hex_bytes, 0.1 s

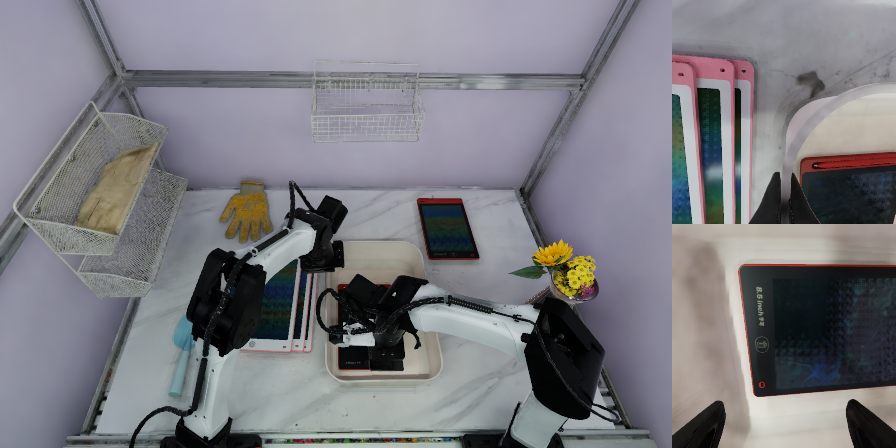R 107 818 328, -2 99 11, -1 -11 99, 84. L -15 826 535, 13 97 23, 99 -14 2, 4. Camera 895, 1 77 63, 100 -1 0

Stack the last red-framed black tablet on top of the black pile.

8027FA7FC7F87FC7FE1D4800800800800800800FFF
